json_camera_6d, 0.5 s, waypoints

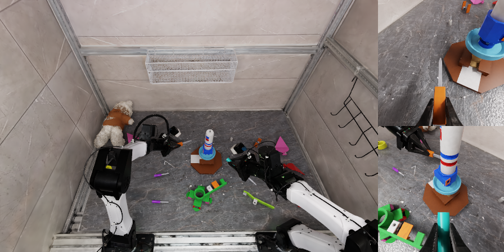R 188 159 824, -63 -9 77, 67 -57 48, 15. L -61 96 969, 78 7 63, 41 71 -58, 13. Camera 897, 0 -64 -77
{"right": {"position": [0.188, 0.159, 0.824], "rotation": [-0.400, -0.815, -0.418, 0.665, -0.572, 0.479], "gripper": 0.015}, "left": {"position": [-0.061, 0.096, 0.969], "rotation": [0.484, -0.702, -0.522, 0.405, 0.709, -0.577], "gripper": 0.013}}

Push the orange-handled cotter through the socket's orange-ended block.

{"right": {"position": [0.188, 0.159, 0.824], "rotation": [-0.397, -0.816, -0.419, 0.667, -0.571, 0.479], "gripper": 0.000}, "left": {"position": [-0.038, 0.109, 0.906], "rotation": [0.508, -0.554, -0.659, 0.007, 0.768, -0.640], "gripper": 0.000}}
